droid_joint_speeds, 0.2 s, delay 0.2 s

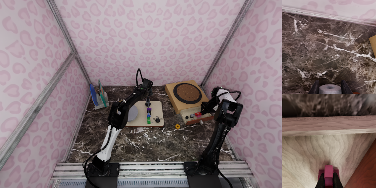R joints -25 136 113 -80 -12 52, 385 -439 38, -12 29 -95, -98 -21 6, 11. L joints -30 141 124 -30 -8 -31, 566 3 104, 64 -22 -74, -2 -96 28, 31. Camera -115 61 888, 65 0 -76, -1 -100 -1

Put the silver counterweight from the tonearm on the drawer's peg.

[-0.01, -0.01, -0.01, 0.00, 0.00, 0.01, 0.69, 0.03, -0.05, 0.18, -0.21, 0.02, 0.02, 0.73]
